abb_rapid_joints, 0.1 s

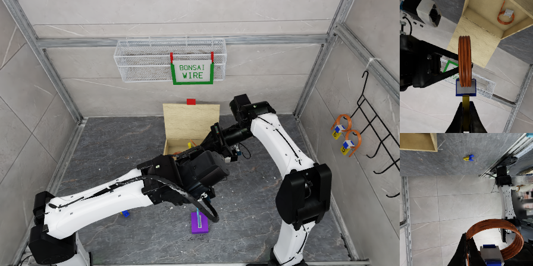R joints 16 104 101 -76 -63 105, 310 -61 290, -16 88 -45, -99 -16 4, 5. L joints -71 101 108 -61 -57 103, 263 -37 346, 89 -3 -46, -18 89 -42, 7. Camera -129 -58 885, 65 0 -76, -1 -100 -1
T_ROB_R: MoveAbsJ [16.3,103.9,100.6,-75.5,-62.6,105.1], vmax, fine, tool0;
T_ROB_R: g_MoveTo 4.6;
T_ROB_L: MoveAbsJ [-71.4,101.0,108.2,-61.4,-56.8,103.0], vmax, fine, tool0;
T_ROB_L: g_MoveTo 7.3;

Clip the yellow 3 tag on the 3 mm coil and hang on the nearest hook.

T_ROB_R: MoveAbsJ [16.1,104.0,99.8,-75.1,-61.3,105.4], vmax, fine, tool0;
T_ROB_R: g_MoveTo 0.0;
T_ROB_L: MoveAbsJ [-71.2,101.6,108.8,-62.6,-57.5,103.2], vmax, fine, tool0;
T_ROB_L: g_MoveTo 0.0;
